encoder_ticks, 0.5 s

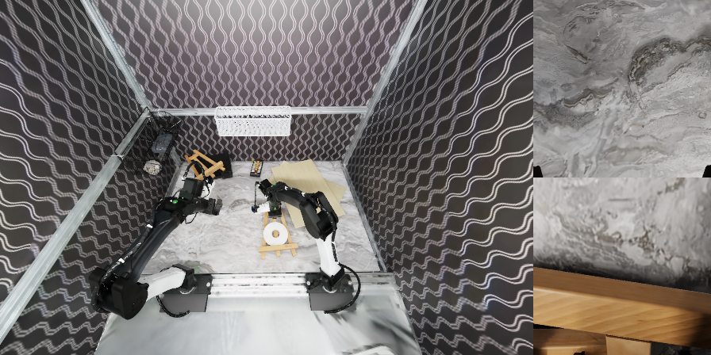R joints 36 120 86 -53 3 -59, 334 -75 32, 8 0 -100, 99 8 8, 49. L joints -17 67 61 -48 -1 -2, 295 216 209, 55 -15 -82, -26 -97 0, 93. Camera -128 -37 911, 63 0 -78, -1 -100 0
2455,3410,3028,1447,2083,1372,49,1850,2812,2737,1497,2038,2026,93

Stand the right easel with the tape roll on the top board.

2461,3373,3041,1415,2091,1376,0,1850,2812,2737,1497,2038,2026,94
